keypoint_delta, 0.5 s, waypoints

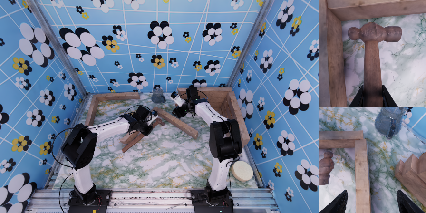R 102 747 589, -44 76 47, 68 -6 73, 71. L -76 803 482, 34 87 35, 72 0 -69, 26. Camera 882, -1 77 64, 100 1 0

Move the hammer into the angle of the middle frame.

R553452469504499522531502507 L518540489478494536514494497
